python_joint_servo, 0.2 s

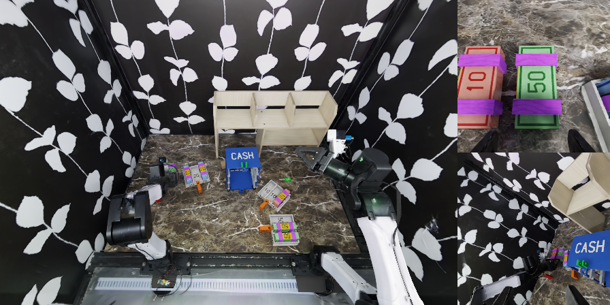R joints 0 50 65 -20 -51 51, 255 -177 422, 64 77 -6, 40 -40 -83, 49. L joints 9 90 39 7 1 3, 385 369 50, 70 10 -71, 13 -99 -2, 63. Camera -134 55 883, 64 0 -77, 1 -100 1
right.servo_j([0.006, 0.878, 1.137, -0.356, -0.884, 0.898])
right.gripper.move(0.049)
left.servo_j([0.164, 1.576, 0.676, 0.114, 0.019, 0.052])
left.gripper.move(0.063)

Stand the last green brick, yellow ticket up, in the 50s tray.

right.servo_j([0.006, 0.870, 1.136, -0.355, -0.885, 0.899])
left.servo_j([0.158, 1.648, 0.692, 0.195, 0.018, 0.044])
left.gripper.move(0.064)
